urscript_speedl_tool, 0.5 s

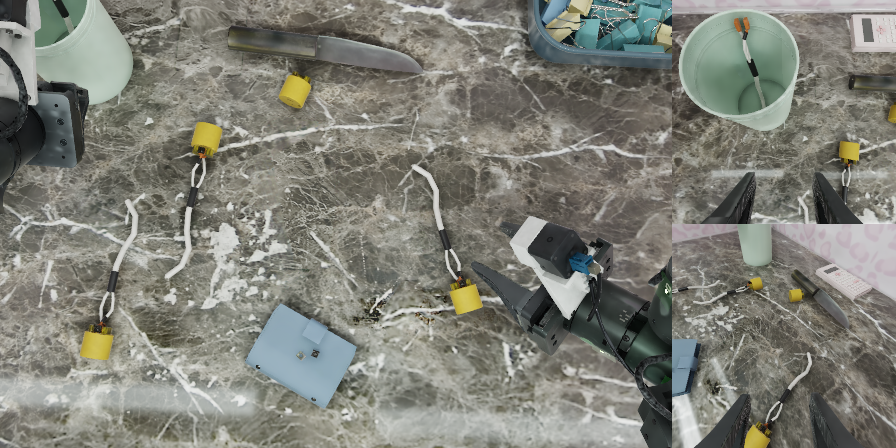R 169 616 72, -69 48 54, 62 0 79, 44. L -252 599 217, 6 80 60, 100 -2 -8, 43. Camera 768, 2 99 16, 100 -2 0

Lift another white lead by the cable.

speedl(in_tool([0.000, 0.000, 0.000, 0.00, 0.00, 0.00]), a=5) # right
rq_move(135) # right
speedl(in_tool([-0.112, 0.082, 0.030, -0.06, 0.08, 0.07]), a=5) # left
rq_move(134) # left
